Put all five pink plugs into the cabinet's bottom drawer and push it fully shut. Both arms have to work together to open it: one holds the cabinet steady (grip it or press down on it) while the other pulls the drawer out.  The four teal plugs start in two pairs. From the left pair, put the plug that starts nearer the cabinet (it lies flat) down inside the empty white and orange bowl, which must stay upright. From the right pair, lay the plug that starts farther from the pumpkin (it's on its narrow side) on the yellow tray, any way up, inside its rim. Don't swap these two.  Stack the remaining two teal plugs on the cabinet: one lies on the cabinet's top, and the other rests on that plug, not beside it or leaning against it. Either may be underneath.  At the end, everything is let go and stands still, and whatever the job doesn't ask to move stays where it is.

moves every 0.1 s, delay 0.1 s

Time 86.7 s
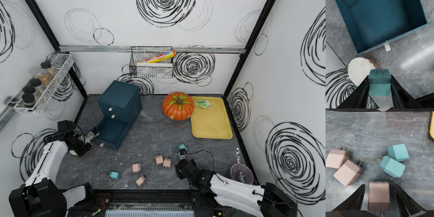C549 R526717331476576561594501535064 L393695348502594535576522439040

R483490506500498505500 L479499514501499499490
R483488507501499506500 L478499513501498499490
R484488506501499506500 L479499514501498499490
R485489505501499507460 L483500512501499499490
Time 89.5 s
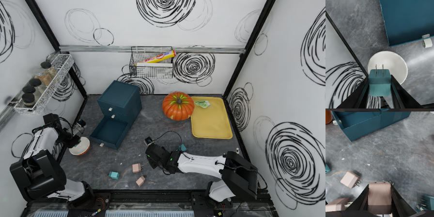C549 R482699339458576551577499564040 L374696357497595532583520448040

R448480506502487508490 L504507500499502497490
R440480509502486507490 L504507500499502498490
R452482506502488507490 L504507500499502498490
R453482508501487507490 L504507500499502498490
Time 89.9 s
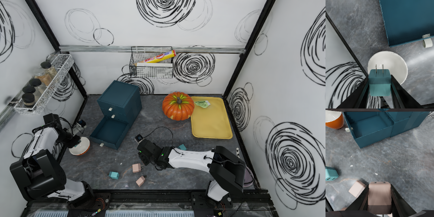C549 R470697342453575547570499571040 L374696357497595532583520448040

R452483510501487507490 L504507500499502497490
R445482515501485507490 L504507500498502497490
R457485512501488506490 L504507500498502497490
R460486513501488505490 L504506500499502498490
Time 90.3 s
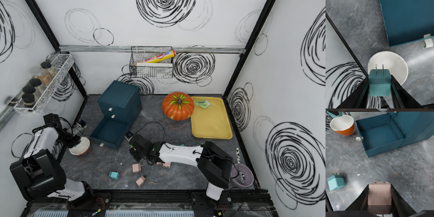C549 R457694346447573543563500578040 L374697357498595532583519448040

R459487513501487504490 L504504500
R451485517501486504490 L504504500
R461488512500488504490 L504504500
R462489512500488504490 L504504500
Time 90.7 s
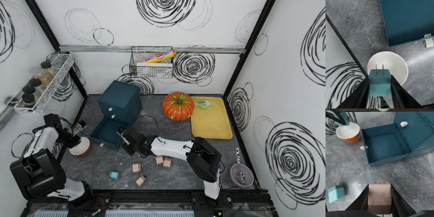C549 R446692352443572539556499583040 L374697357498595531583519448040

R461490512500487503490 L504504500
R453488516500486504490 L504504500
R465491511500488504490 L504504500
R466492509499488503490 L504504499
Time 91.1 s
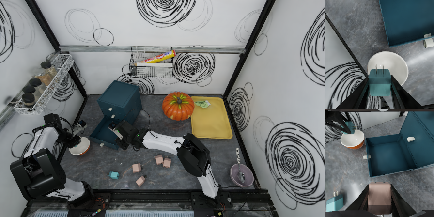C549 R436690357439571535549499587040 L374697357498595532583519448040

R464492510499487503490 L503504499
R460490512499487504490 L503504499
R463493512499487503490 L502504498
R469497510498488502490 L502504498
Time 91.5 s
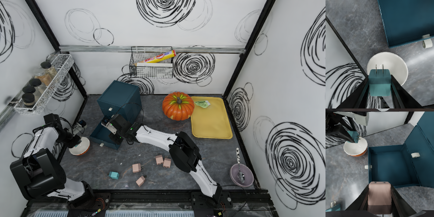C549 R426688362435570530541499591040 L374697357499595532583519447040

R471499508498489502490 L502503498
R477504506498490501490 L502503498
R482507505497491500490 L502504498
R485507504497492501490 L502503498
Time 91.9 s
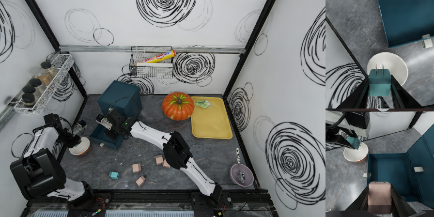C549 R418687367434570526535499594040 L374697357499595532583519447040

R487506503497493501490 L502504498
R491507501497494501490 L502504498
R492507501498495502490 L502504498
R494508500498496502490 L502504498
